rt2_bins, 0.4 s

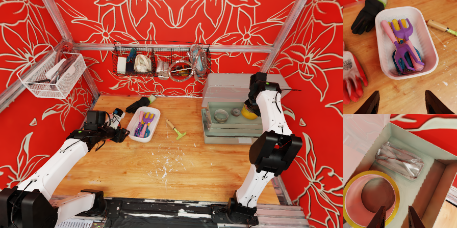R 422 -457 226, 28 -50 -82, -87 -50 1, 29. L 322 236 160, 62 -29 -73, -41 -91 1, 60. Camera -98 -34 794, 65 3 -76, 4 -100 -1

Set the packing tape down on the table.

0 132 124 113 128 128 128 173 128 128 128 128 128 128 91
